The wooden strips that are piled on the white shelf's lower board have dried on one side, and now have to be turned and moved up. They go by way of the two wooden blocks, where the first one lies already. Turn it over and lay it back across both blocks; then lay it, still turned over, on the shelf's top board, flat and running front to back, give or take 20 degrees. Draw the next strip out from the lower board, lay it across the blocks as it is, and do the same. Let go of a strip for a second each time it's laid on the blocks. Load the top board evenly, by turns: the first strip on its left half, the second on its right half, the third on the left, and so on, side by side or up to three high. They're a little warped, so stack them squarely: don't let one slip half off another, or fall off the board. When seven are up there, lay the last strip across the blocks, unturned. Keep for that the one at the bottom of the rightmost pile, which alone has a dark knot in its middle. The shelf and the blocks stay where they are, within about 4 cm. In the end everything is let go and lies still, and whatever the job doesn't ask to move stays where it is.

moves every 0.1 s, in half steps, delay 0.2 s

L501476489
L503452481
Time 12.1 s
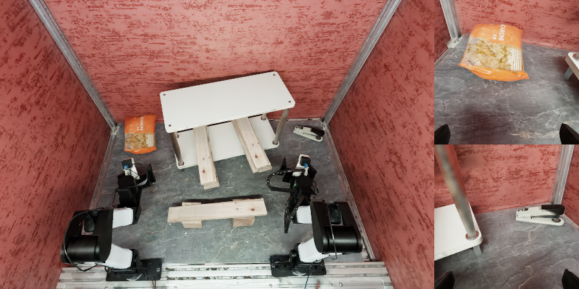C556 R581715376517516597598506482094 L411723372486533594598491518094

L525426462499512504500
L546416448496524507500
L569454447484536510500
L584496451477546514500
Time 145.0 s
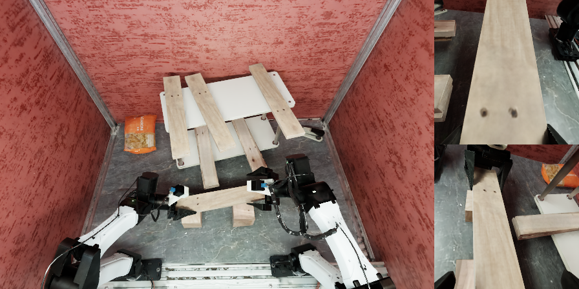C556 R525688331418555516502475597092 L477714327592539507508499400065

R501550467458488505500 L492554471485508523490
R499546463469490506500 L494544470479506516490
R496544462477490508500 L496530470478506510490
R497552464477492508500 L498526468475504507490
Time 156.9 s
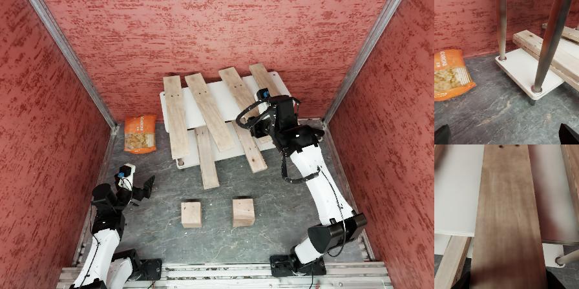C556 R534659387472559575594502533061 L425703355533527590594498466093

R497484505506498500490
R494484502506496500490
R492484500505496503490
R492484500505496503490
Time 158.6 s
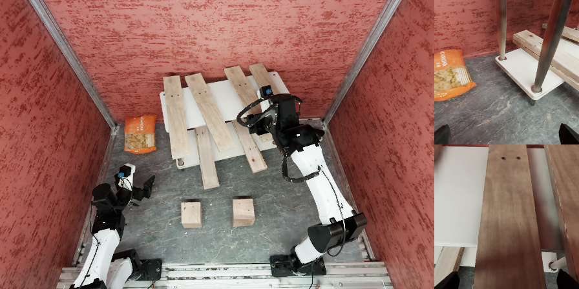C556 R535657389474557578595500532085 L425703355533527590594498466093

hold
R500496500
R500496500
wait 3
R505476486507500502508
R509456473511500503508
R521454445511500503500
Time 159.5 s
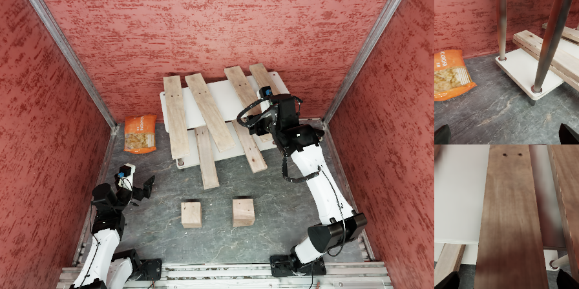C556 R535657388473557578595501532087 L425703355533527590594498466093

R528462426509500502500
R531484415
R521510445
R520530449489500497500
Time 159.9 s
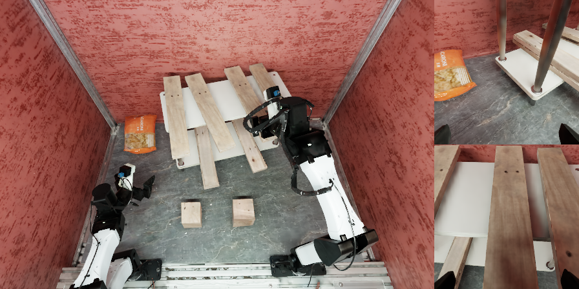C556 R539646378472549583595501532092 L425703355533527590594498466093

R523542444484500494500
R529546428482500494500
R525532439488500495500
R525540439488502495500
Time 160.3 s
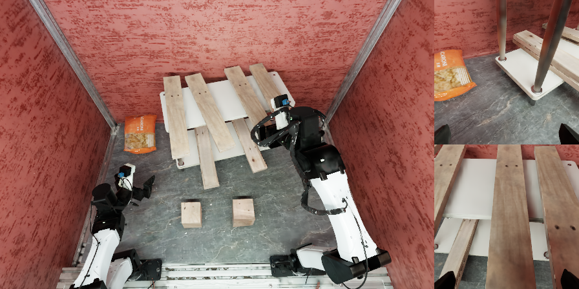C556 R542646368472551581595501532092 L425703355533527590594498466093

R526560441486502495500
R528578435484502494500
R523564453486502493500
R515570471490502494500
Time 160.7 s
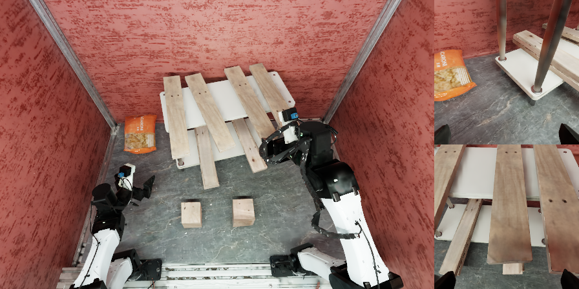C556 R545648358472551581595501532092 L425703355533527590594498466093

R510588489491502496500
R507614494490502494500
R504582501495502497500
R501568510
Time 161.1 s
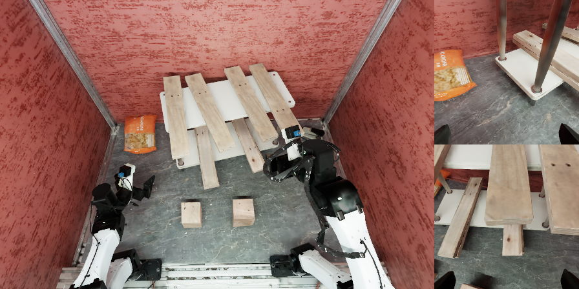C556 R549662349473557578595501532092 L425703355533527590594498466093

R499568519
R497590521
R497572521
R498568523
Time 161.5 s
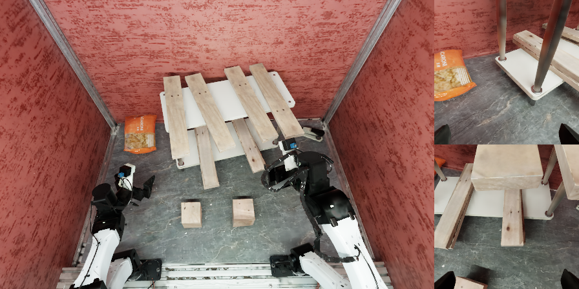C556 R549674348473558577595501532092 L425703355533527590594498466093

R496568524506504500500
R497588519504504499500
R496570518
R496568524504504501500
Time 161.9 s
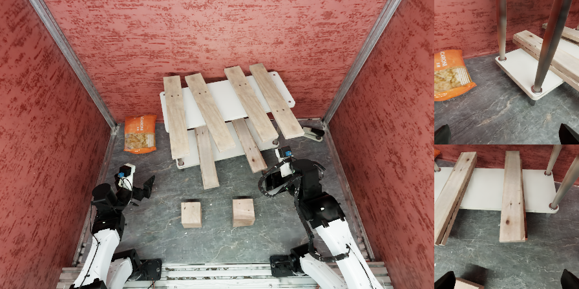C556 R549684349473558577595501532092 L425703355533527590594498466093

R494568531507504502500
R494586533506504500500
R495568528504504501500
R491558544504504501500
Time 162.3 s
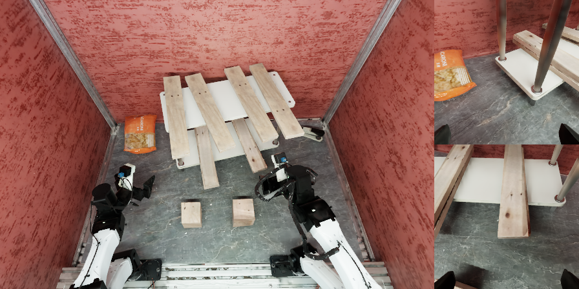C556 R548697351473558577595501532092 L425703355533527590594498466093

R487552559507504502500
R484566571504506501500
R489558553504504501500
R487536561507504502500
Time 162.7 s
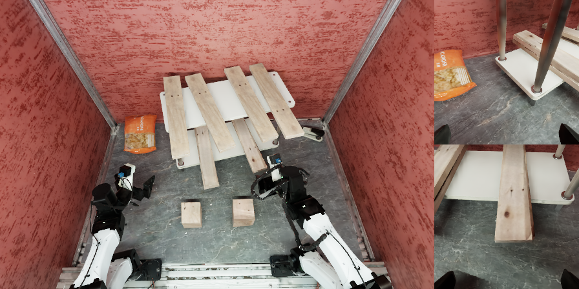C556 R546707358474559576595501532092 L425703355533527590594498466093

R486522574509504504500
R482526588507504502500
R485512574509504502500
R486496574511504503500
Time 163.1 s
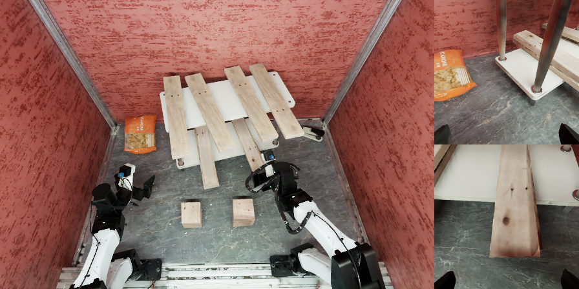C556 R543715366474561575595501532092 L425703355533527590594498466093

R488492571511504503500
R490500571507504502500
R491506560504504501500
R494508547
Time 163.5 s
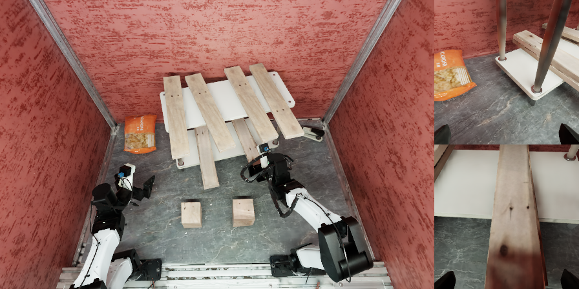C556 R541715376474558577595500532092 L425703355533527590594498466093

R497508534
R499508527
R500510525
R501510527
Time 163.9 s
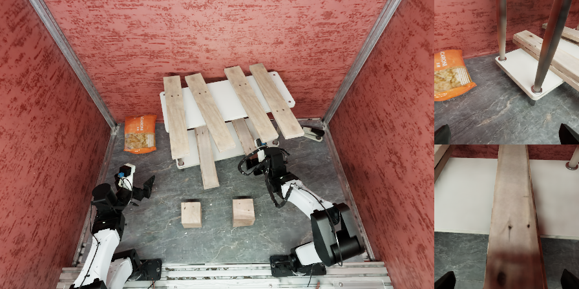C556 R539715382474557578595500531092 L425703355533527590594498466093

R501512527
R501514527
R501514527
R501512520
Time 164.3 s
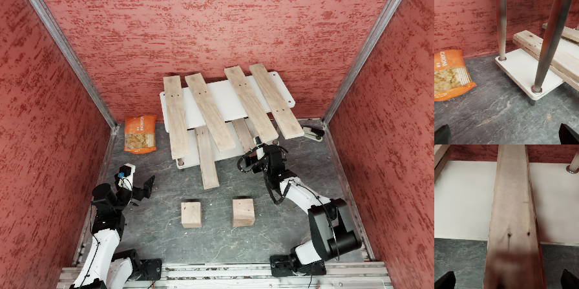C556 R538716385474557578595500531092 L425703355533527590594498466093

R502510514
R503510510
R504510509
R504512509
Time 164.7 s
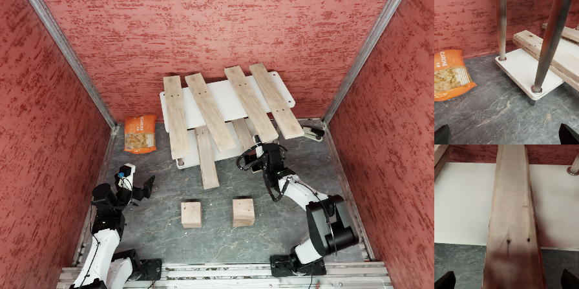C556 R538716387474557578595500531092 L425703355533527590594498466093

R504512509
R504510507
R503506503
R501500504
hold
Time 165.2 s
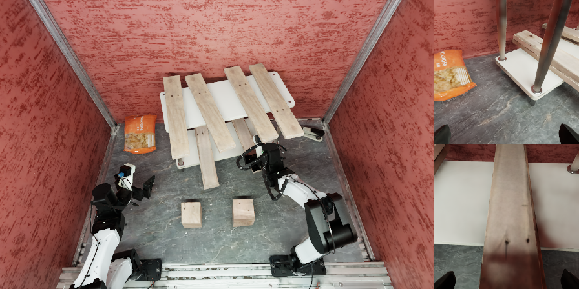C556 R538717387475557578595500531092 L425703355533527590594498466093

hold
hold
hold
hold
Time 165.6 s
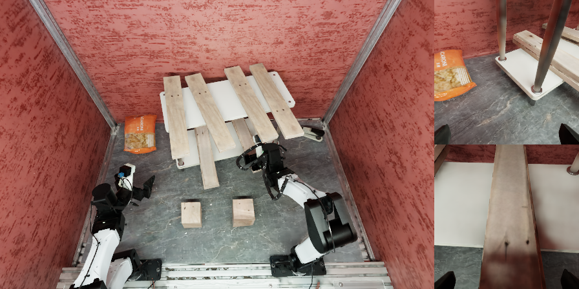C556 R538717388475557578595500530092 L425703355533527590594498466093

R498518515500502500500
R494534531502504501500
R493552535
R494554531
R497524519504502501500
R497502513507502502500
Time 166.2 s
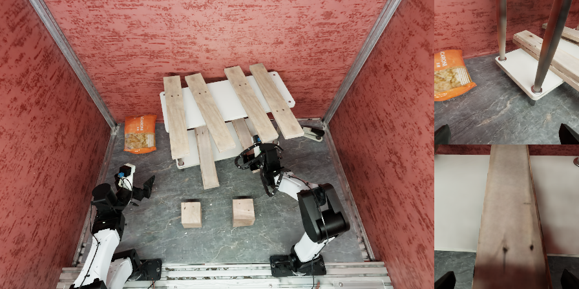C556 R537726392476559577596501530092 L425703355533527590594498466093

R500488506507502502500
R501494502
hold
hold
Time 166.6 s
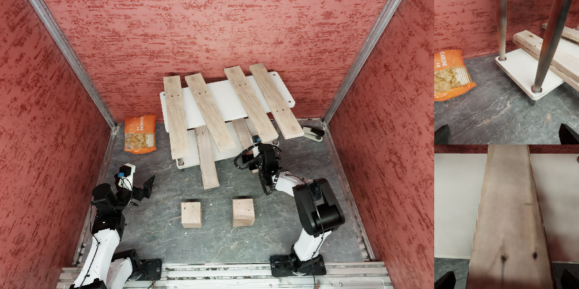C556 R536726393475556579596501529092 L425703355533527590594498466093

hold
hold
R501502498499500498460
R501504496499500498460
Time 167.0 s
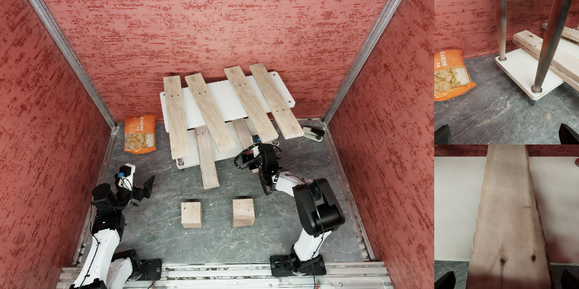C556 R537726394476556579596501529092 L425703355533527590594498466093

R499504496499500498474
R499504496499500498483
R501504498499500498482
R503504497499500498482
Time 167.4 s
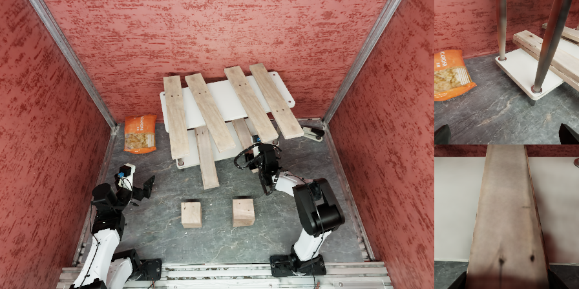C556 R537726394476556580596501528065 L425703355533527590594498466093

R501482504507500502490
R496462509516500504490
R491426521529500509490
R488388532545500513490
R487364537554500515490
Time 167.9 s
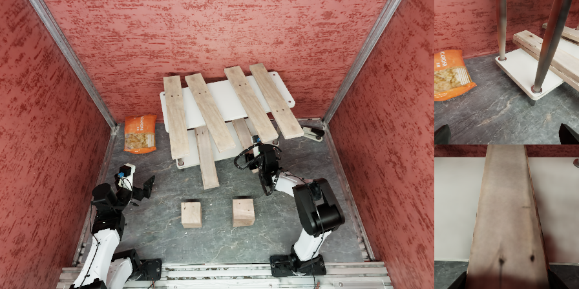C556 R537726394476555580596501528065 L425703355533527590594498466093

R483342538560500517490
R484352533554500517490
R486360533550498516490
R487366512547494514490
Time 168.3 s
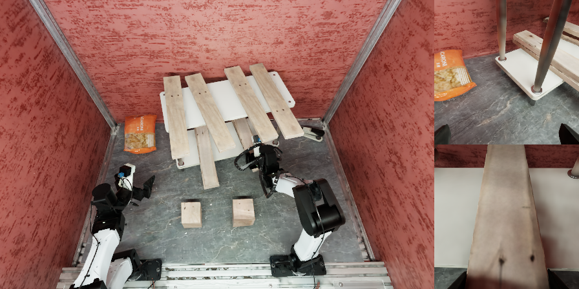C556 R537723395476550583596500527065 L425703355533527590594498466093

R488368493547488514490
R492374469543472513490
R492392453537458513490
R492408438530446511490
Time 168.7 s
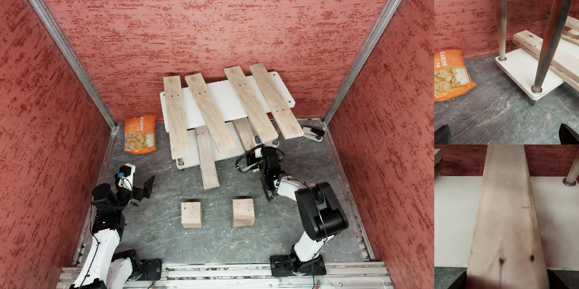C556 R537720392474545585596500529065 L425703355533527590594498466093

R490420430527438507490
R480426423524432506490
R471436415522428505490
R464448404518424504490
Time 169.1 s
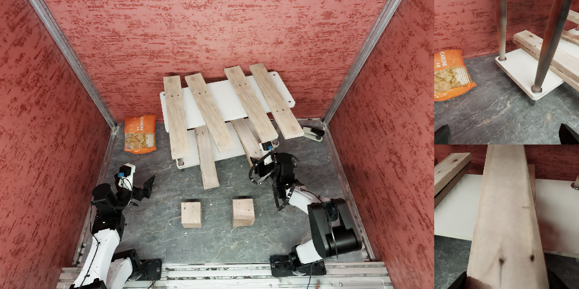C556 R542715381455541580588503548065 L425703355533527590594498466093

R460460397516424504490
R455466394513424503490
R452472389511424503490
R457472414510438506490
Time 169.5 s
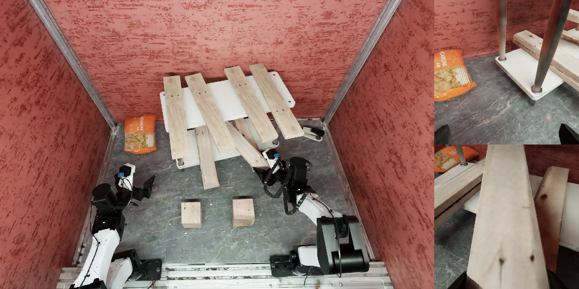C556 R541713368435540565571502570065 L425703355533527590594498466093

R456478410508440506490
R454482405506440507490
R459478416506448507490
R454476411506446509490
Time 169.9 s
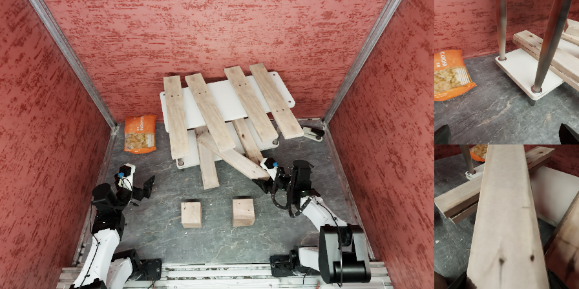C556 R537714357423542548553501585065 L425703355533527590594498466093

R448478404504442509490
R452476411503446512490
R446472405502444514490
R443466401502442516490
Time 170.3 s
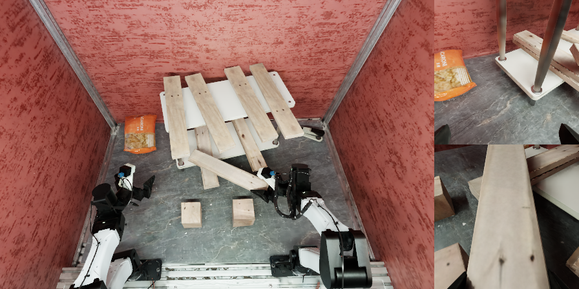C556 R534717348418545535539500592065 L425703355533527590594498466093

R445460411503446518490
R445464409501446518490
R447466410498448517490
R451468416496452518490
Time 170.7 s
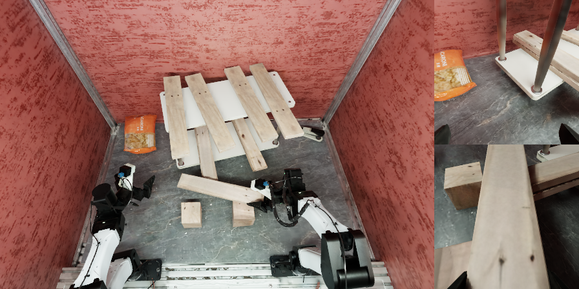C556 R528720336414549515517500599065 L425703355533527590594498466093

R463480437493464514490
R475490459492474510490
R478496473491482506490
R482498478491486504490
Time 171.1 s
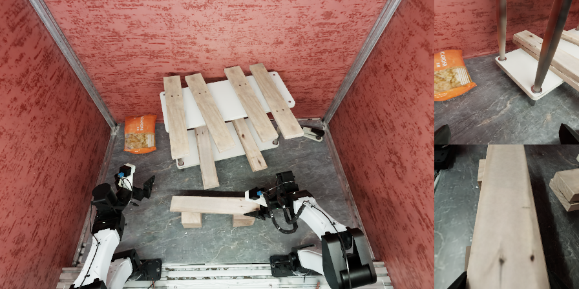C556 R524722328414551502502499600065 L425703355533527590594498466093

R483490482493488506490
R486490485494490508490
R486490487494492508490
R487492489494492508490
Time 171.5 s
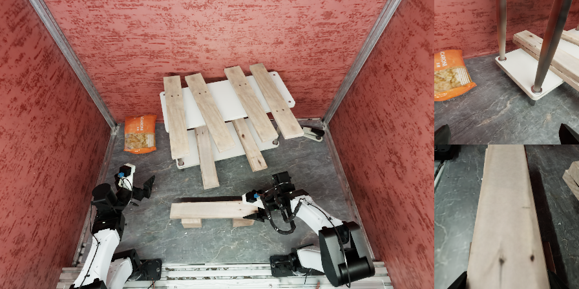C556 R523726326416555498498500600065 L425703355533527590594498466093

R486494487493492506490
R486498487493492504490
R488500487490492503490
R492498484490494503490
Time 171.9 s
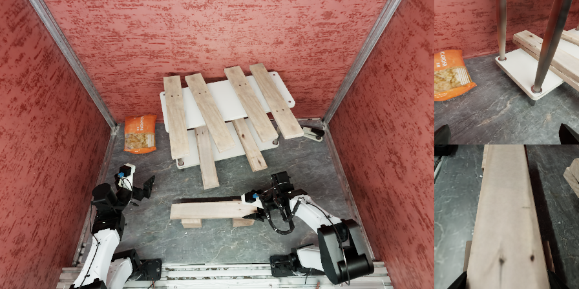C556 R522727327417556499497498600065 L425703355533527590594498466093

R493498483488494503490
R493498483490494503490
R493498483490494503490
R493498483490494503490
R493498483490494503490
R495498483490496503528
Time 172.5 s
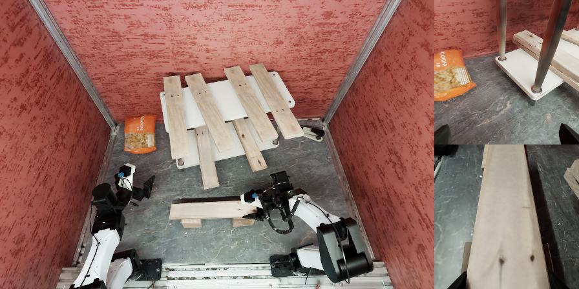C556 R522727327417556498496498600065 L425703355533527590594498466093

R496498485492496502528
R498496486493498504521
R501494496
R500494500
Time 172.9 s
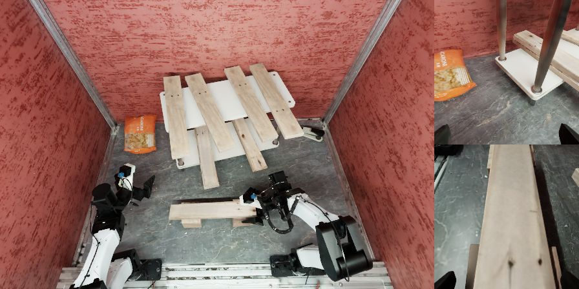C556 R521727325417556494494501600091 L425703355533527590594498466093

R501496502
hold
hold
hold
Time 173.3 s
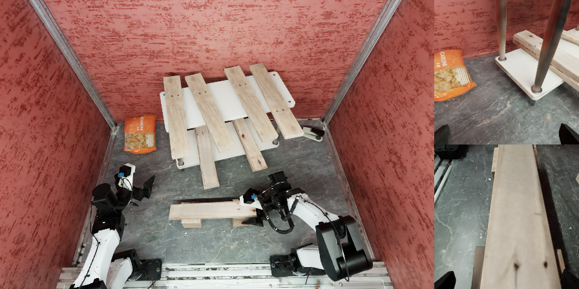C556 R521727325416554493493502600092 L425703355533527590594498466093

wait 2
R493472504501502496500
R484444502502502491500
R456446505504502476500
R435468505504504462500
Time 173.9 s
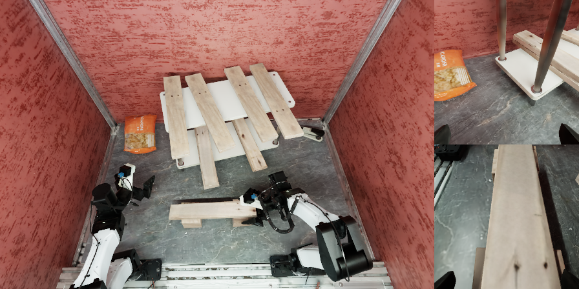C556 R520725325416554493493503600092 L425703355533527590594498466093

R445502504498508459500
R450520513498516453500
R445524521501520448500
R450518522504518453500
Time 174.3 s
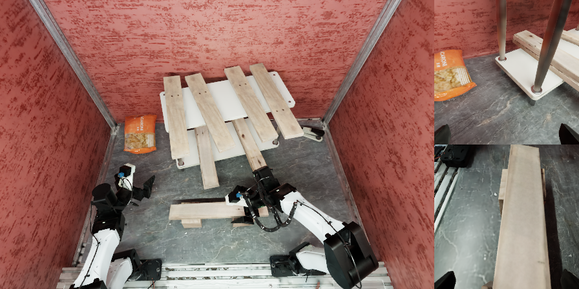C556 R509718323423563490488501599092 L425703355533527590594498466093

R446518525509518454500
R447526526508518450500
R455524526509516456500
R474544519510514466500
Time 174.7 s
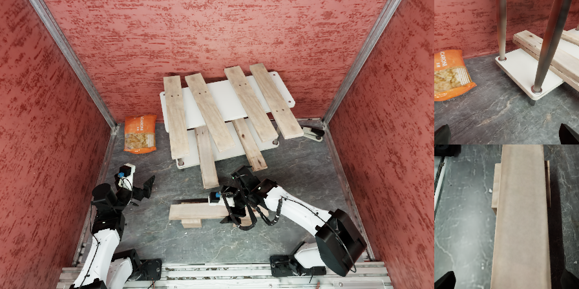C556 R497721324439579491491505599092 L425703355533527590594498466093

R499562519510514477500
R505552517510512483500
R504536515510508489500
R500514516511506495500 L504500501497502495500
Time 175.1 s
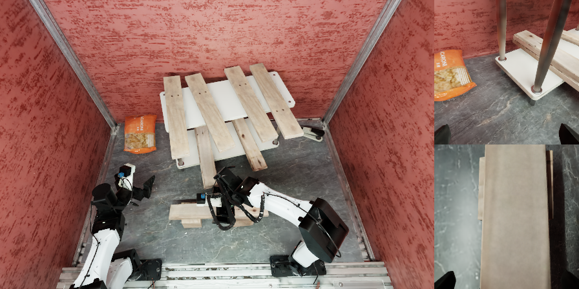C556 R494728324450586492495506600092 L425703355533527590594498466093

R498506517512504497500 L508500500492504492500
R500506515509504496500 L515498500488506485500
R501508512509504496500 L518496499482510478500
R503506510507502496460 L522498498478512473500
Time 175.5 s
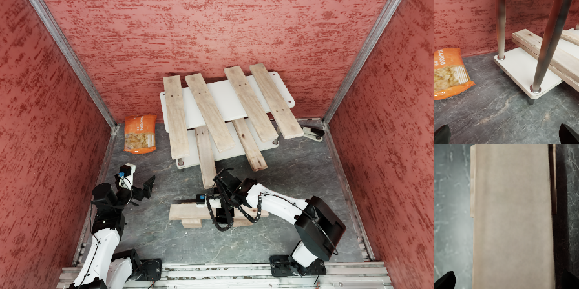C556 R493728325450587494496505600092 L425703355535529589594495465093

R502506506505500497460 L526502497473514468500
R501480502503500497474 L530504494470514466500
R501454502504500499485 L531504492470514465500
R503434505516494504485 L532502489470514465500
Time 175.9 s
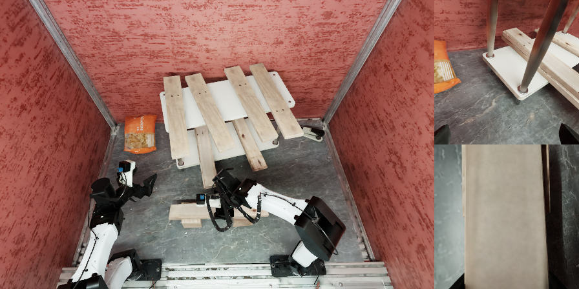C556 R493729326451587497497502600063 L429702356544532584590480461093

R505414511526490512485 L536504488470516465500
R502406516539482521490 L538502488470516465500
R497406519547478529490 L540502485470516465500
R497420521549476530490 L543500482470516465500
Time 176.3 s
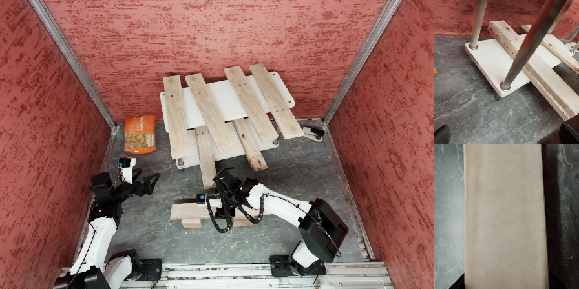C556 R495723327452588502495495600063 L433702356554535577583461460093

R496430524551476530490 L547500481470516465500
R491428529554474531490 L548500479469516463500
R486420535559474534490 L548498479467516463500
R485416539562476537490 L550496478467516463500
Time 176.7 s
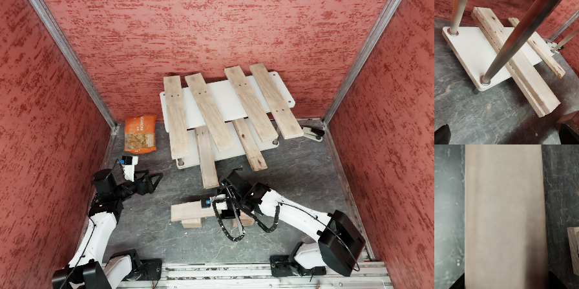C556 R497718326444582511485476596063 L438703354564535568573444461093

R485414539562476539490 L552494478470516465500
R485416539562474539490 L553496474470516465500
R483414538565474541490 L553494474470516465500
R478412533565470543490 L553496474470516465500
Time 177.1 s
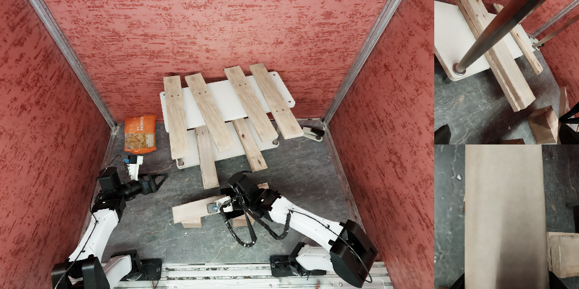C556 R499715330435573522479455587063 L446702352574533559560427465093

R477408529566470545490 L555498473470516465500
R475404529566468545490 L558502468470516465500
R477400529568468546490 L559504466470514465500
R476400527570468546490 L559504466468514465500
